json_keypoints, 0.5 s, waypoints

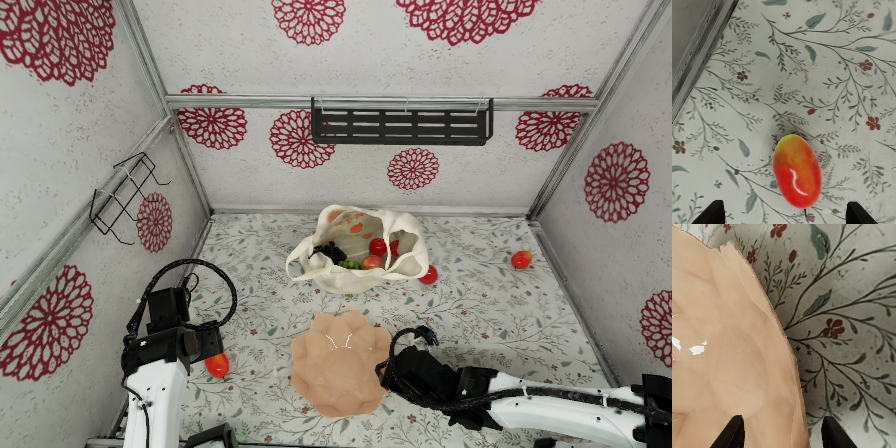R 180 -25 57, 45 45 -77, -19 -80 -57, 44. L 202 393 134, 43 21 -88, 41 -91 -2, 66. Camera -96 73 818, 70 3 -71, 4 -100 -1
{"right": {"points": [126.5, -78.8, 150.4, 186.3, 0.3, 75.6, 174.4, -50.8, 39.3]}, "left": {"points": [149.9, 367.5, 239.0, 219.5, 353.7, 133.2, 184.2, 432.0, 134.6]}}

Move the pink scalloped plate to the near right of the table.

{"right": {"points": [125.6, -81.9, 146.0, 185.8, -3.8, 70.5, 173.1, -55.9, 34.2]}, "left": {"points": [145.7, 370.6, 253.4, 222.1, 346.5, 154.1, 199.3, 430.3, 154.2]}}
